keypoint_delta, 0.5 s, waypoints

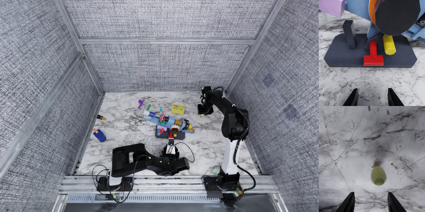R 321 808 582, 0 99 15, 100 0 -2, 44. L 72 830 341, 8 41 91, 100 -3 -7, 40. Camera 878, 0 78 63, 100 0 0

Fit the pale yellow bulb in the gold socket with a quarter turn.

R504507505507496534515494515 L500500500496500500505500499
